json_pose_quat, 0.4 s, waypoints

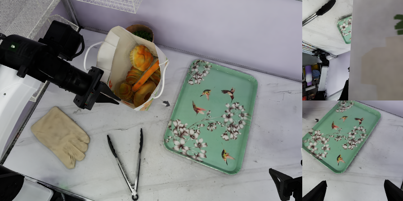R 301 -339 215, 59 35 -73, 51 -86 -1, 92. L 321 160 295, 9 -73 -68, 93 -18 31, 1. Camera 144 6 789, 38 12 -92, 30 -95 0
{"right": {"position": [0.301, -0.339, 0.215], "rotation": [0.100, -0.897, -0.243, -0.355], "gripper": 0.092}, "left": {"position": [0.321, 0.160, 0.295], "rotation": [0.349, 0.743, 0.537, -0.193], "gripper": 0.001}}

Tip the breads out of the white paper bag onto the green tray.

{"right": {"rotation": [0.099, -0.898, -0.243, -0.354]}, "left": {"position": [0.347, 0.125, 0.284], "rotation": [0.369, 0.804, 0.455, -0.105], "gripper": 0.000}}
